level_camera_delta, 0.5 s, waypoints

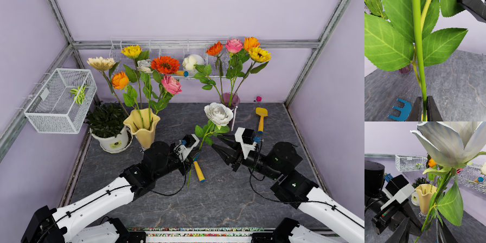R 111 534 362, -86 -5 51, 51 -6 86, 37. L 53 628 388, 79 25 56, 56 10 -83, 4. Camera 889, 0 77 64, 100 0 0

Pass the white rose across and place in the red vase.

R494498485503497503499 L503457493515510488496
